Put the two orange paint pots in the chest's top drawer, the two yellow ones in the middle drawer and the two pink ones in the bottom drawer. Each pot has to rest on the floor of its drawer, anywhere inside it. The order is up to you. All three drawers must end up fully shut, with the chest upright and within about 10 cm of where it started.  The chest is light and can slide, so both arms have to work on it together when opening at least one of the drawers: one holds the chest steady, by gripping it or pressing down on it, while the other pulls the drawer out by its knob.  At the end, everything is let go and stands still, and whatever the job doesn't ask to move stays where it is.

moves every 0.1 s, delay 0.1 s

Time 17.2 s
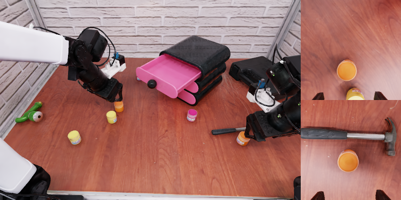C543 R575611328492595529598503517056 L466610367524589539583502445055

R499497505
R499497504
R500497504
R500498502
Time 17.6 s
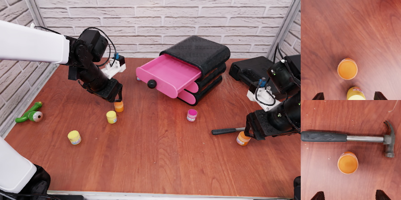C543 R575610328492595530599503517056 L466611367523589538583502445055

R500498502
R499498501
R499498501
R499498501
R499498501
R499498501
hold
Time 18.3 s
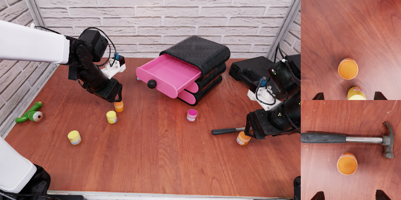C543 R575610329492595531599503516056 L466611367523590538583502445055

hold
hold
hold
R498510503 L502509504500500499496
R496519507 L503518508
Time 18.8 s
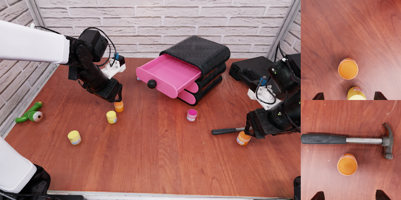C543 R575610329492595531599503516056 L466611367523590538583502445054

R495524508 L504522509
R496526506 L504520508
R497522504 L503516505
R497516505 L502515503
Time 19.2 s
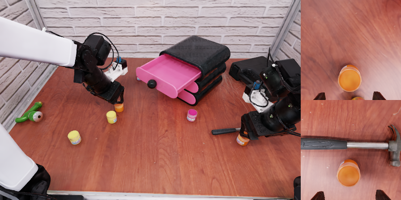C543 R574615331492595530599504515056 L467616370523590538584502445052

R497515504 L502516501
R498516502 L502516500
R499517500 L502516500
R499517500 L502516499
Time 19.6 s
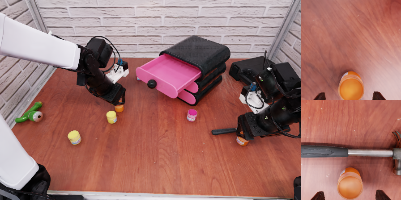C543 R573618334491595531599504515056 L467619372523589539584502445052

R499517500 L502516499
R500516499 L502516498
R500514498 L502514497
R500514498 L501513497
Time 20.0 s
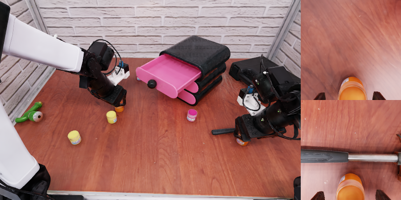C543 R573622335491594532599504515056 L468622373523589539584502445052

R500515498 L501513497
R500514497 L501513497
R501511496 L501511496
R501508495 L500509495
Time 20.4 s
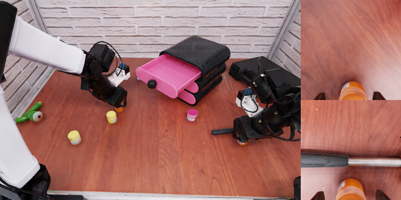C543 R573624336491594532599504515056 L468624374523589539584502446052

R501508494 L500508494
R501508493 L499508494
R501509493 L499508494
R501507494 L499506494
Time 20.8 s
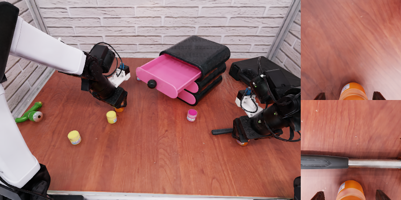C543 R573624336491594532599504515056 L468625374523589539584502446052

R501504497 L500503497
hold
hold
hold
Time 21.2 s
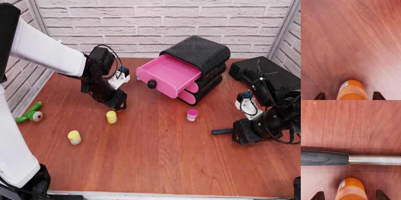C543 R573626335491595531599504516056 L468626373523589539584502446052

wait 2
R500500499500500500492 L501500499500500500492
R500500500500500500492 L501500499500500500492
R500500500500500500484 L501500500500500500484
R500499500500500500484 L501499500500500500484
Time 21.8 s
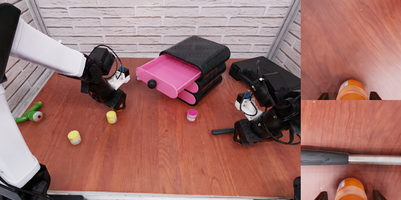C543 R573626334492595531599504516046 L468626373523589538584502446042

R500499500500500500484 L501499500500501500484
R500499500500500500484 L501499500500501500484
R500499500500500500484 L501499500501501500492
R500499500500500500484 L501499500501500500492
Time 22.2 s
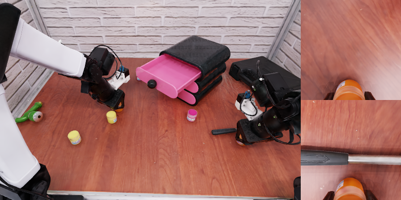C543 R573626334492595531599504516033 L468626373523589538584502446032

R500499500500500500492 L501499500500500500492
R500499500500500500492
R500499500500500500492
hold
